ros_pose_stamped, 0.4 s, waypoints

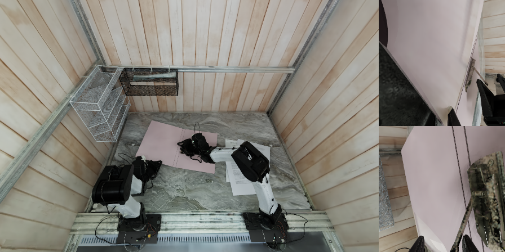R 402 119 56, 48 74 -47, -26 -39 -88, 39. L 305 241 21, 77 -43 -47, 32 -37 87, 12. Camera -126 72 876, 65 -1 -76, -1 -100 1
right_pose: {position: {x: 0.4020, y: 0.1189, z: 0.0557}, orientation: {x: -0.821, y: 0.247, z: -0.144, w: 0.495}}
right_gripper: {position: 0.0391}
left_pose: {position: {x: 0.3046, y: 0.2410, z: 0.0209}, orientation: {x: 0.772, y: 0.370, z: 0.299, w: 0.421}}
left_gripper: {position: 0.0122}

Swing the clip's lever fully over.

right_pose: {position: {x: 0.4224, y: 0.1263, z: 0.0593}, orientation: {x: -0.826, y: 0.230, z: -0.134, w: 0.498}}
right_gripper: {position: 0.0400}
left_pose: {position: {x: 0.3063, y: 0.2422, z: 0.0226}, orientation: {x: 0.770, y: 0.367, z: 0.309, w: 0.421}}
left_gripper: {position: 0.0063}
